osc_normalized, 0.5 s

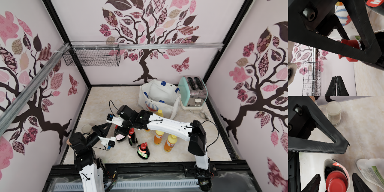R 207 197 184, 14 64 -75, 98 -22 0, 55. L 220 249 211, 80 -60 -8, -6 5 -100, 0. Camera -107 49 856, 64 -2 -76, -3 -100 0

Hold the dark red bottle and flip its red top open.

[-0.005, 0.007, -0.006, -0.004, -0.005, -0.001, -0.15, 0.000, 0.000, 0.000, 0.000, 0.000, 0.000, 1.00]
